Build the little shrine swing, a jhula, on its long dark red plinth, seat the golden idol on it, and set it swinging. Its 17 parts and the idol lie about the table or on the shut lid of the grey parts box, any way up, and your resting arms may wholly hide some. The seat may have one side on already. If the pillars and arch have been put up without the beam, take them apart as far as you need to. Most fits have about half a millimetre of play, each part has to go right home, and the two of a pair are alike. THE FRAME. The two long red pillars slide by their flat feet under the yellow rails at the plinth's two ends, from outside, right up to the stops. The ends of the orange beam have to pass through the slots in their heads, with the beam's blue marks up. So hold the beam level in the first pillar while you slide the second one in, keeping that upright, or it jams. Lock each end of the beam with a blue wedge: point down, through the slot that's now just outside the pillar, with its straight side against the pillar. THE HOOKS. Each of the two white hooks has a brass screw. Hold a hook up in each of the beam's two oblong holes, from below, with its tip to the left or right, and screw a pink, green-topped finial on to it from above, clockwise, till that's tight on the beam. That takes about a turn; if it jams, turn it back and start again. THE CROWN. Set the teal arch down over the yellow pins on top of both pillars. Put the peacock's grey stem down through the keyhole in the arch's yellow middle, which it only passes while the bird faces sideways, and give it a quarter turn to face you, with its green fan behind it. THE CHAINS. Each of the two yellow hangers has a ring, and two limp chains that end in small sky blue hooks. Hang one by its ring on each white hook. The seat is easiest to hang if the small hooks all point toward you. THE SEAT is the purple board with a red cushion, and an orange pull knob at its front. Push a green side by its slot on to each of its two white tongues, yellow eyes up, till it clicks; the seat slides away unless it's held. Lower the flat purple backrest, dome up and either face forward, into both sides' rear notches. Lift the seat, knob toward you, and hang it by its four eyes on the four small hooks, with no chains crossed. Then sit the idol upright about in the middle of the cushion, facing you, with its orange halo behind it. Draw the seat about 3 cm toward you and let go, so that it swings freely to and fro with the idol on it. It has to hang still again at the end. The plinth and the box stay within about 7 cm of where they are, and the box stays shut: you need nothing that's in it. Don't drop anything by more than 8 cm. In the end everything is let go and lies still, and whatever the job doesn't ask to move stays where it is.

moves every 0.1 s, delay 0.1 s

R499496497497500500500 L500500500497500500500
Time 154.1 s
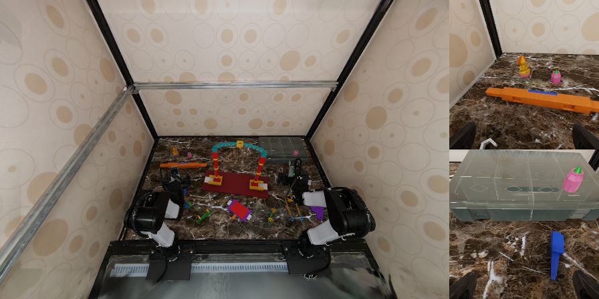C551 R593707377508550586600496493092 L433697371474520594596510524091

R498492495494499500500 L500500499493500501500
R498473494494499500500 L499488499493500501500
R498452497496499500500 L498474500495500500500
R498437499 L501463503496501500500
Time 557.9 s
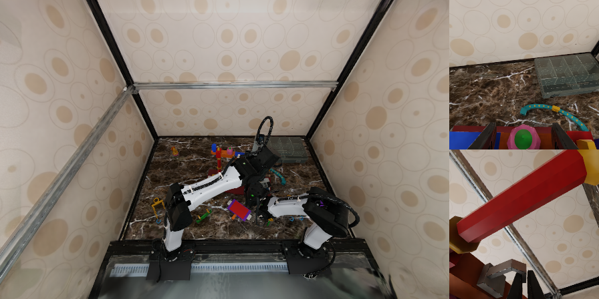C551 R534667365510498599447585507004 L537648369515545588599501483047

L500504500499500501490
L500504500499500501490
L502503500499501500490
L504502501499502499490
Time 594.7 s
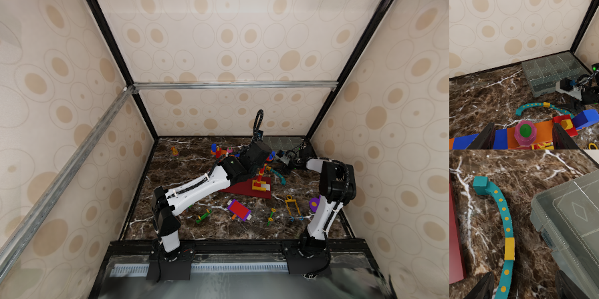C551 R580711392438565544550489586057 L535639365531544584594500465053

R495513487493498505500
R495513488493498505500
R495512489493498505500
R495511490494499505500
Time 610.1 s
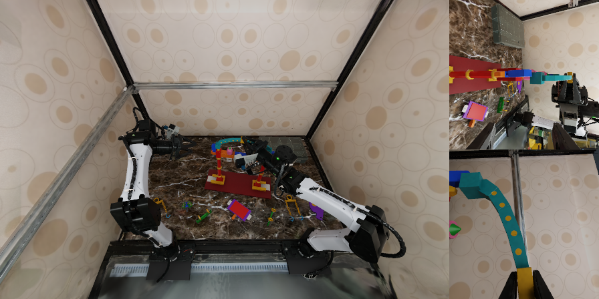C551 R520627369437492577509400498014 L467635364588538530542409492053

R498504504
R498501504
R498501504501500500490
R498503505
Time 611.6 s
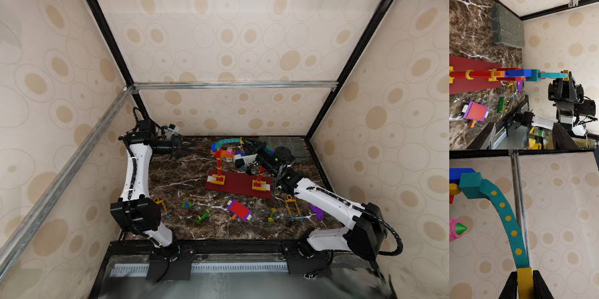C551 R520629371438491578510401497014 L467635364588538530542409492053

R498507502
R500506502
R500508501
R499509501
R499511500
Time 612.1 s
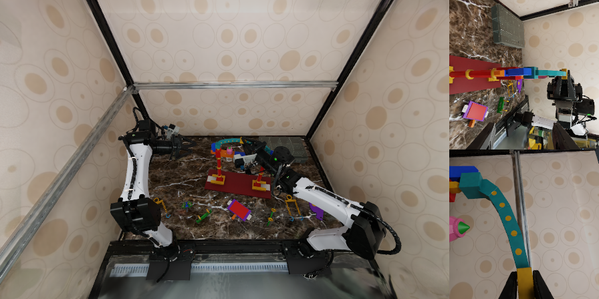C551 R520629371438491578510401497014 L467635364588538530542409492053

R499513501
R499515501
R499515501
R499517501
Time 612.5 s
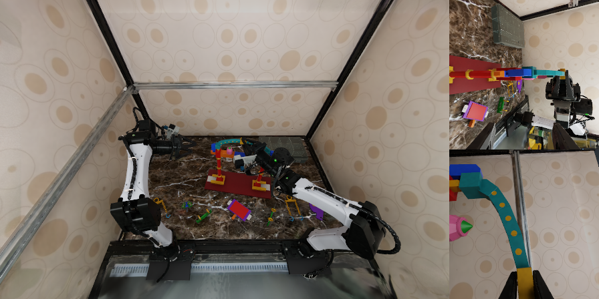C551 R520630371438490578511401496014 L467635364588538530542409492053

R499520501498501498490
R499519501498501497490
R499520502497501496490
R499521502495501496490
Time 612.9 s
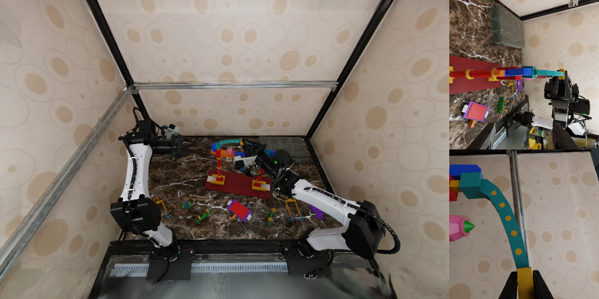C551 R520631371438488578511401493014 L467635364588538530542409492053

R498521502495501497490
R498521502494500497490
R499518502495501497490
R500516501495501497490
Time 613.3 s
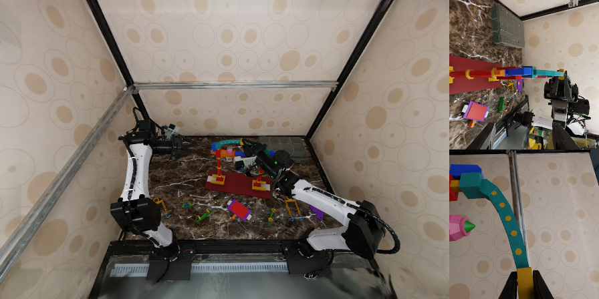C551 R520631371438487578511401493014 L467635364588538530542409492053

R499515500495500497490
R500515500495501497490
R500515500495501497490
R500515500495501497490
R500515501495501497490
R500514500495501497490
R500515500495500497490
R500513500495500498490
R500510500497500498490
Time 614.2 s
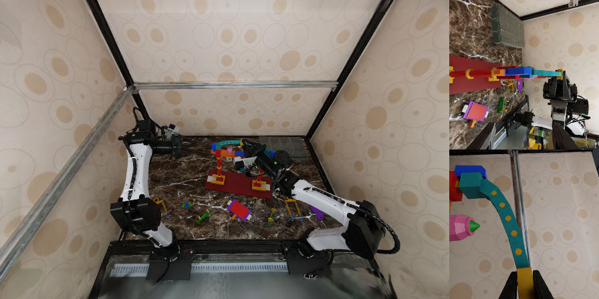C551 R520633371438489578511401495014 L467635364588538530542409492053

R500507500
R500504500
R500504500
R500504500
R500504500
R500504500
R500504500
R500504500
R500504500
R500504501
R500503501
R500503501
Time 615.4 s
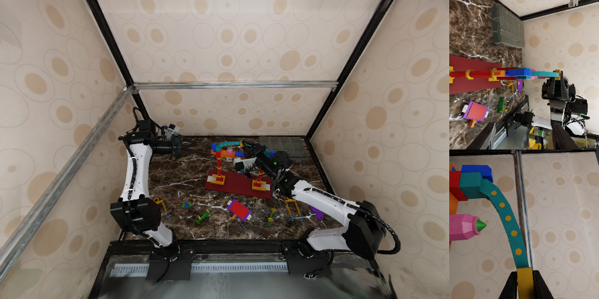C551 R520634370438490578510401495014 L467635364588538530542409492053

R500503501
R500503501
R500503501
R500503501
R500503501499500499514 L495520495494499508500
R500503501499500499513 L490539489489499515500
R500503501499500499511 L485557478486500525500
R500497501 L482570469484502532500
R501498498500500500500 L479577469484502536493
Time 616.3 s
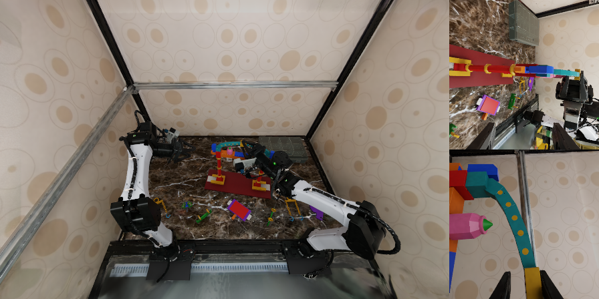C551 R520635370438492578509400497026 L462649360576559526560420503052

R503499497 L476577473486503538493
R505500493499500499500 L475579474484502537493
R509502490 L474580476483500537500
R515504482 L473584476481500537495
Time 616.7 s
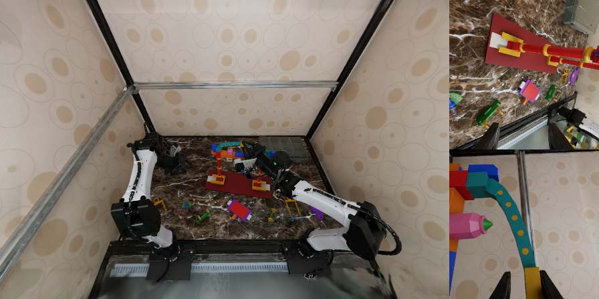C551 R521635368437493578509400498026 L456672352552584512584447512043

R521505476 L473585477480499537500
R520503477 L473582476481499536500
R516501482501501500500 L473580474481499536500
R509498491 L476573472481499532500
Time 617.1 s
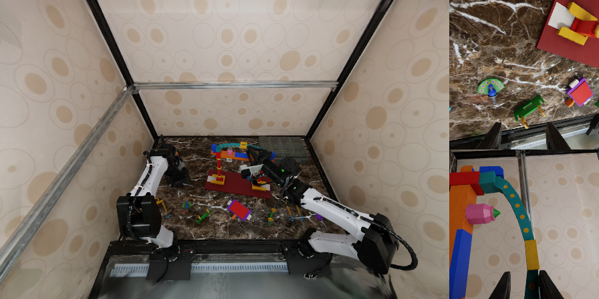C551 R527641362437499578505400503026 L451695344523597494596479517040

R505487495505501503500 L480565470481499528500
R504471497508501506500 L487544476485500519500
R504466497510501507500 L493526481488500510500
R504465496510501507500 L495512486492500506500
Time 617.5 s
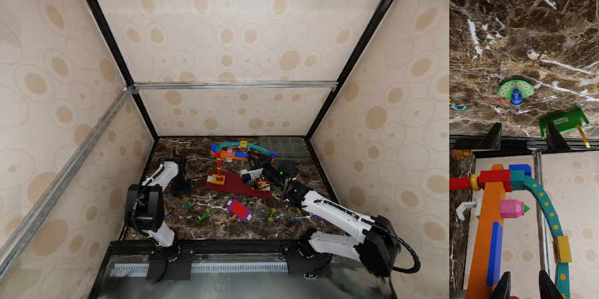C551 R527645362438503578503400506026 L449707339508598484598495518040

R504465496510501507500 L496508486493500504500
R503466496510500507500 L496508485492500504500
R502469497509500507500 L496508485492500504500
R500475499508500505500 L496508485492500504500
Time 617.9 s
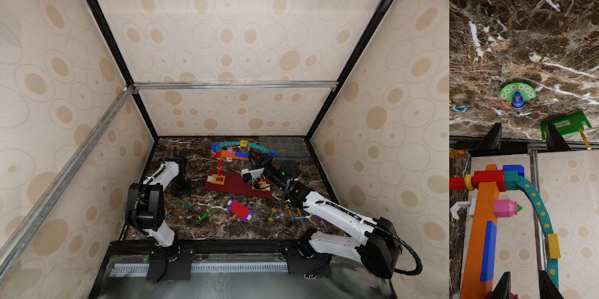C551 R528641361438498579506400502026 L449707340508598484598495519040

R500481499506500504500 L496508485492500504500
R500486500504500502500 L497507486493500503500
R500491500 L498505488494500503500
R500496500 L499502492496501502500
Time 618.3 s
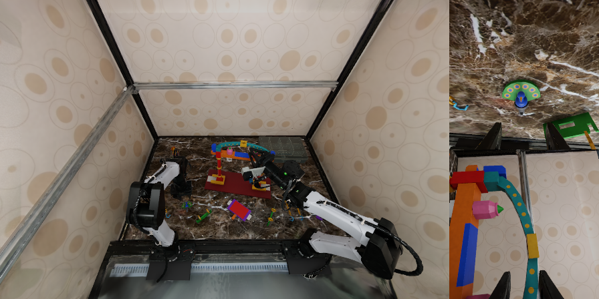C551 R528635361438492578509400497026 L448709337505598479598499519040

L500500496
R500503500 L500500498
R500503500
R500503500
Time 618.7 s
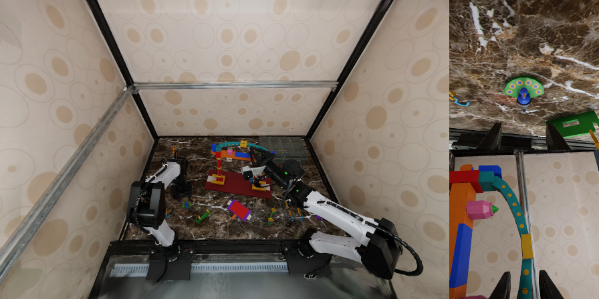C551 R528635361438492578509400497026 L448709336504597478598500519040

R500503500
R500503500
R500503500
R500503500
R500503500
R500503500
R500503500
R500503500
R500503500
R500502500
R500502500
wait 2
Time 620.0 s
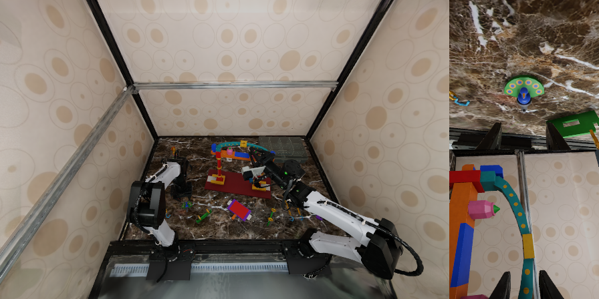C551 R528636361438492578509400497026 L448709336504597478598500518040

hold
L500505502501500499500
L501510502
L501519501500499499500
L501524498498499499500
L501520499
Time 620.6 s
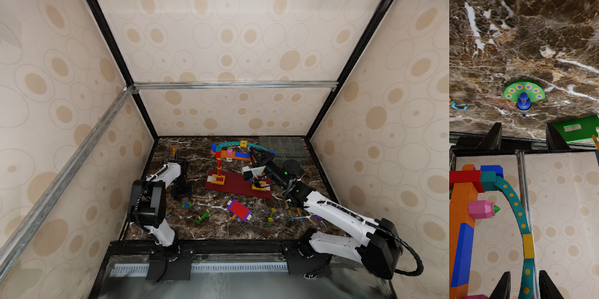C551 R528636361438493578509400497026 L448713335504597476598500518040

L501517500
L501514500
L501513499
L501512498
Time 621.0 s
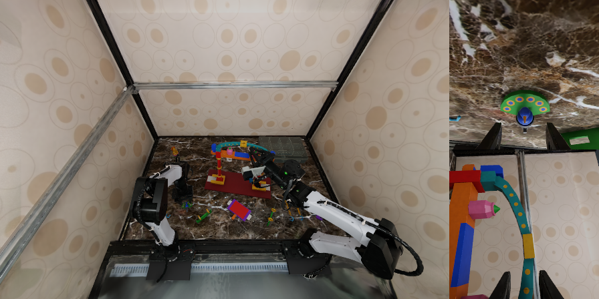C551 R528636361438493578509400497026 L448717334504597475598501518040

L501511499500499499500
L501511498
L501510498
L501507496
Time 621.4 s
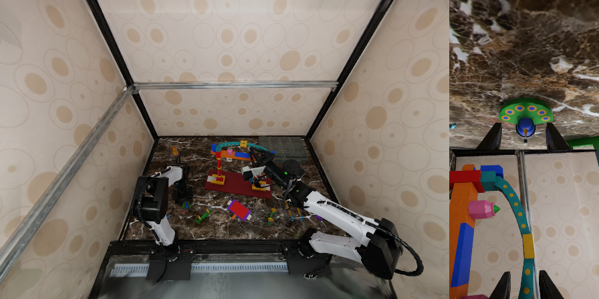C551 R528636361438493578509400497026 L448720334504597475598501518040

L501505495499499499500
L501504496
L502503497
L502503498
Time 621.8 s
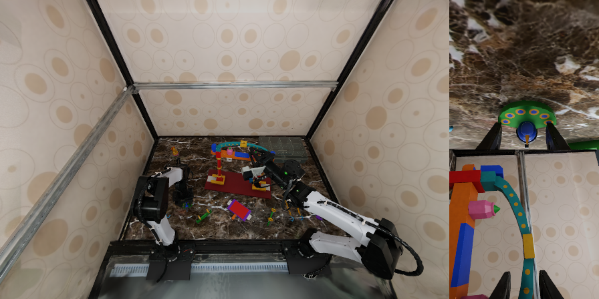C551 R528636361438493578509400497026 L448721333504597474598501518040

L501502498
L501502498
L501502498
L501502498
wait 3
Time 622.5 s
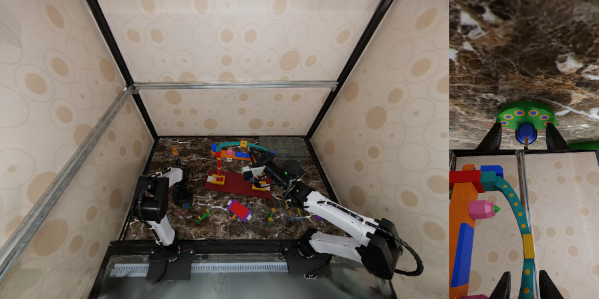C551 R528636361438493578509400497026 L448722333505596474598500519040

hold
L500500501
hold
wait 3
L500500501501501500466
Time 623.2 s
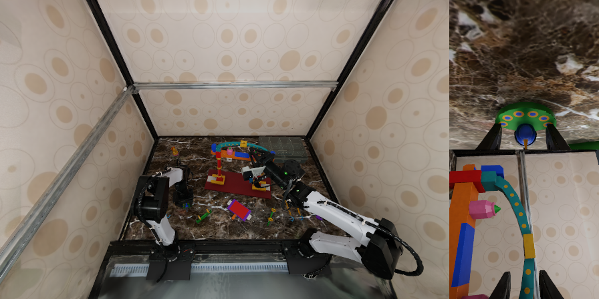C551 R528636361438493578509400497026 L448722333505596474598500519040

L500500501501501500466
L500500501500501500485
L500500501500501500491
L500500501500501500491
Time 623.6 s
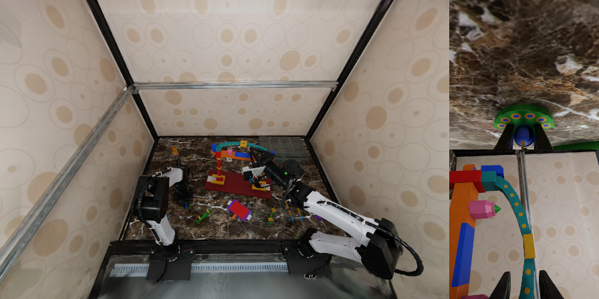C551 R528636361438493578509400497026 L448722333505596474598500519017

L500500501500501500491
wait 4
R505506492498501497500 L499491499
R511513484495503493500 L500481496499500500490
R522511467494505490500 L503468498501500499490
R530506455494506488500 L506457501505499498490
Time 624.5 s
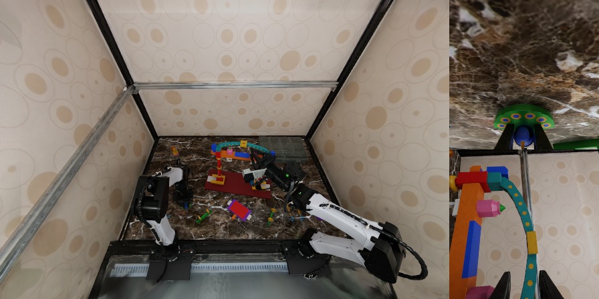C551 R530637356439496579506400500026 L448720332505596472598501519017

R531499451496505490500 L516451508517501493490
R529497455497504491500 L525450513527502489490
R518502473497503493500 L533445512535505485490
R509503487498502494500 L537442511540506482490
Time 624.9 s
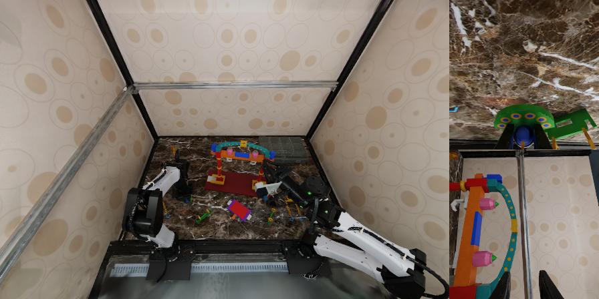C551 R539630337439495579505400498026 L454704336512599496598489514017

R503502498499502496500 L538440505540508480490
R500501502499502496500 L538438503540509479490
R500498502 L537429509536512479490
R499497502 L536420516533514480490
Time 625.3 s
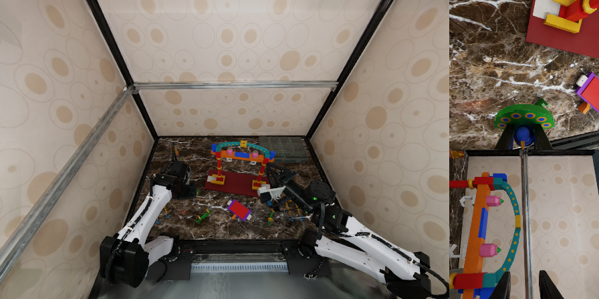C551 R541632337441498580502400500026 L465684335533588533594467493017

R499495502 L532420526524514482490
R499495502 L529419532520515484490
R499495501 L527419534518517485490
R499496501 L525421532518517485490
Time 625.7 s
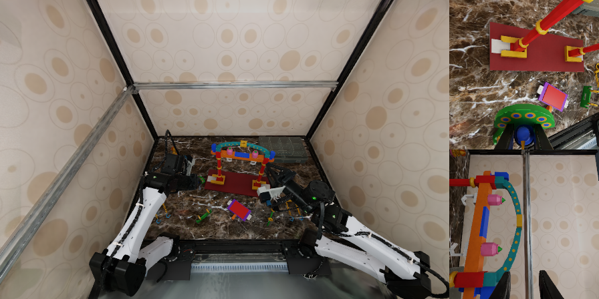C551 R540631337441499581501400499026 L472664344548578540588458477017

R500497500 L523419529520518485490
L523415527522519485490
L522412524524521486490
L521411523526521486490
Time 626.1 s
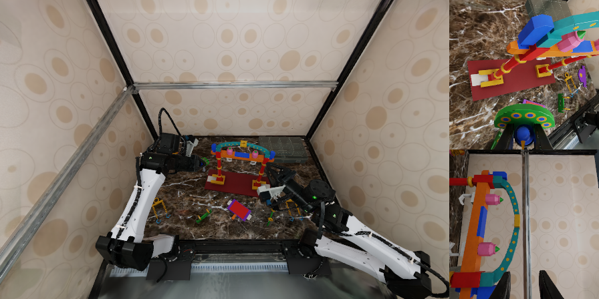C551 R540630337441499581501400499026 L479640356565563543576452456017

L518412519528522486490
L516412515529523486490
L513413511531524487490
L512415508533524488490
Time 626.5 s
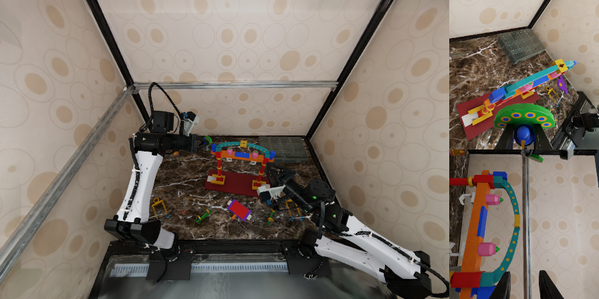C551 R540630337441499581501400499026 L482619365578547542562456435017

L516427503534526489490
L520438499535528491490
L535463499534532493490
L547481502534534495490
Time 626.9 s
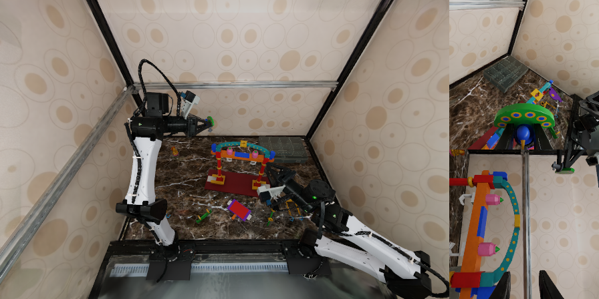C551 R540630337441499581501400499026 L487603370589529534542472414017

L559502499531536495490
L565509497531537494490
L563515492528535492490
L561518490526533491490
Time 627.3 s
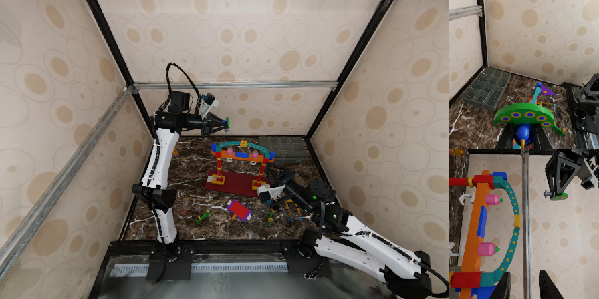C551 R540630337441499581501400499026 L508613373597524505508486401017

L547516491521526491490
L535513492517519491490
L515495489516511491490
L502481485516507491490
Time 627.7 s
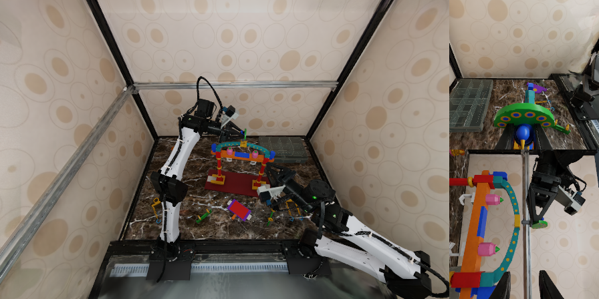C551 R540630337441499581501400499026 L522624372597520486486495401017

L497482488512503494490
L497485491509502495490
L497486491508502496490
L497486491507502496490
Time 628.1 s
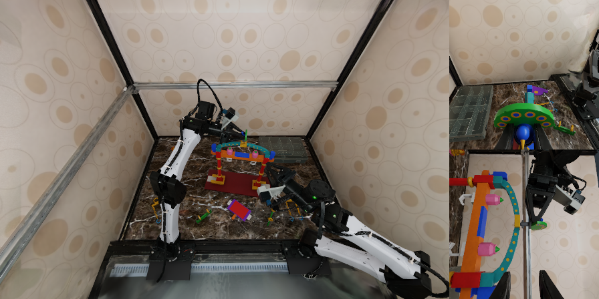C551 R540630337441499581501400499026 L522624371597519485485499401017

L497486491506502497490
L497485491505502497490
L497485492505501497490
L497485492505501497490
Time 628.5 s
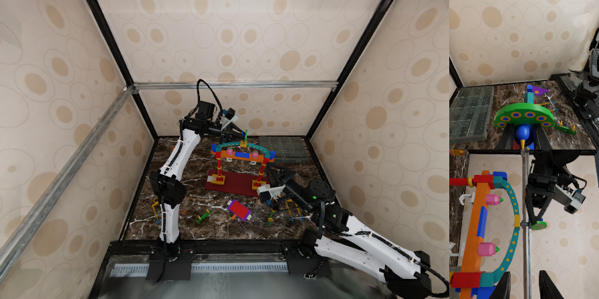C551 R540630337441499581501400499026 L522624371597519485485501401017

L497486492505501497490
L498486492505501497490
L498486493504501497490
L499487495504501497490
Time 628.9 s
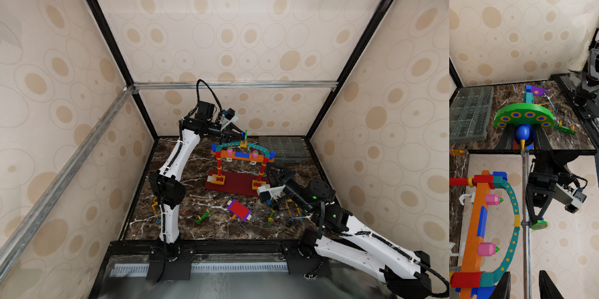C551 R540630337441499581501400499026 L521622370597518486485503401017

L499491497503501498490
L500496498
hold
hold
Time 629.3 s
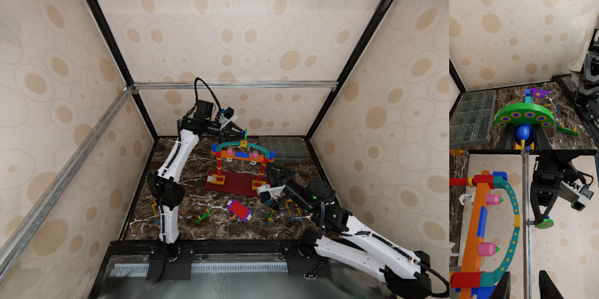C551 R540630337441499581501400499026 L521620369597517485484505401017

hold
hold
hold
L500502500499501501490
L500504499497501502490
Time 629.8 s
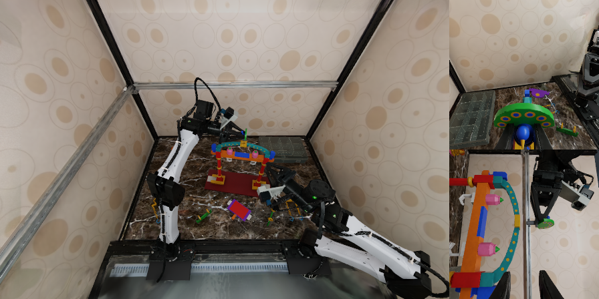C551 R540630337441499581501400499026 L521620369597517485484505401017

L500507500497502502490
L502515503497502502490
L503521507496501503490
L504522508496500502490
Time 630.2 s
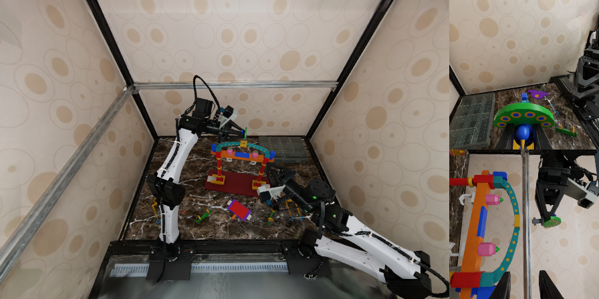C551 R540630337441499581501400499026 L521618367597517484483507402017

L503521507496500502490
L503519507496500502490
L501510504
L501507503
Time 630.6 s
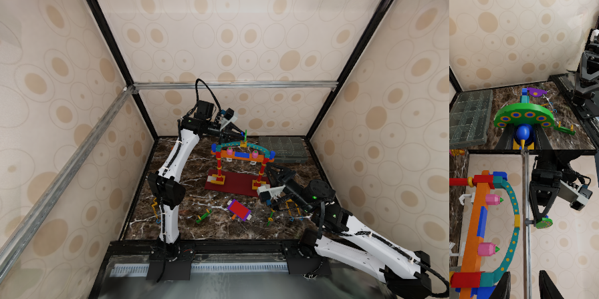C551 R540630337441499581501400499026 L521621368597517483482504402017

L501507503
L501507503
L501507503
L501507503
L501507503
L501507503
L501507503
L501507503
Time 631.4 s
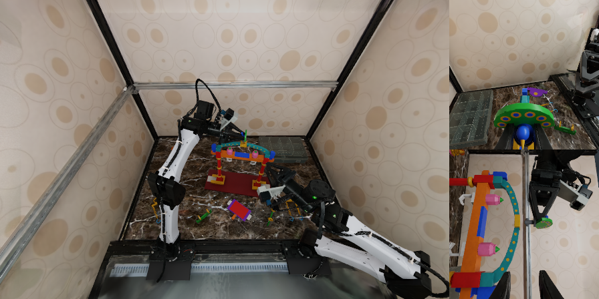C551 R540630337441499581501400499026 L521622368597517483482505402017

L501506503
L501504502
L501502501
hold
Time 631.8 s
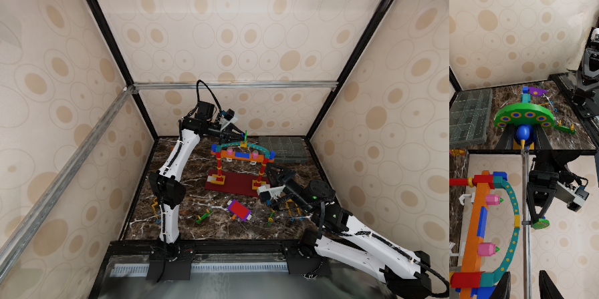C551 R540630337441499581501400499026 L521623369597518483482503402017

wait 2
L500501500
L500502501501499500490
L500504501
L500502500503499500490
L500500500500500500490
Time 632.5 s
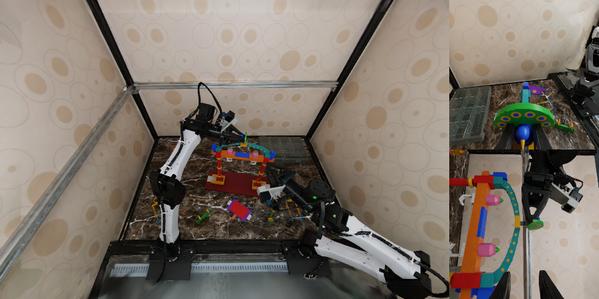C551 R540630337441499581501400499026 L522627370597518482482500402017

L500500500500500500490
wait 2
L500499500502500499490
L500500501505499499490
L500502500506499499490
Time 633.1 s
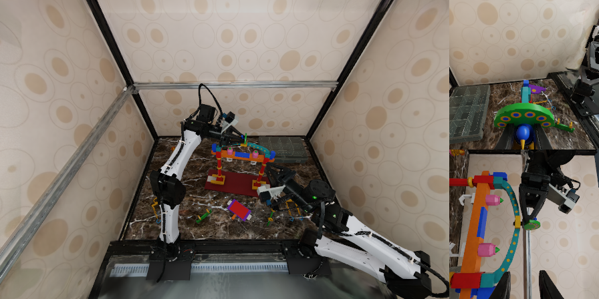C551 R540630337441499581501400499026 L522629370597518482482499402017

L499500499507498499490
L499501498505498500490
L499502498503498501490
hold
